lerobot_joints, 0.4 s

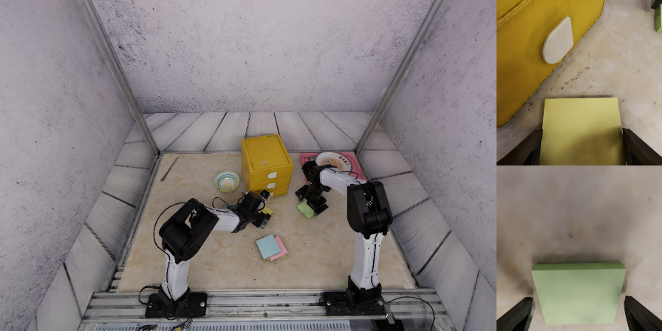R joints 12 121 86 -57 0 67, 379 -223 22, -1 0 -100, -82 -57 1, 86. L joints -41 113 54 12 1 0, 356 -2 17, 52 -46 -72, -66 -75 0, 74. Camera -124 61 884, 66 -1 -75, -1 -100 0
{"right_j1.pos": 12.5, "right_j2.pos": 120.7, "right_j3.pos": 86.3, "right_j4.pos": -56.7, "right_j5.pos": -0.4, "right_j6.pos": 66.8, "right_grip.pos": 100, "left_j1.pos": -41.4, "left_j2.pos": 112.8, "left_j3.pos": 54.3, "left_j4.pos": 11.6, "left_j5.pos": 0.5, "left_j6.pos": 0.0, "left_grip.pos": 86}

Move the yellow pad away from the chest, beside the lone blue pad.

{"right_j1.pos": 12.5, "right_j2.pos": 120.7, "right_j3.pos": 86.3, "right_j4.pos": -56.7, "right_j5.pos": -0.4, "right_j6.pos": 66.8, "right_grip.pos": 100, "left_j1.pos": -41.6, "left_j2.pos": 104.7, "left_j3.pos": 51.5, "left_j4.pos": 5.6, "left_j5.pos": 0.3, "left_j6.pos": -0.1, "left_grip.pos": 58}
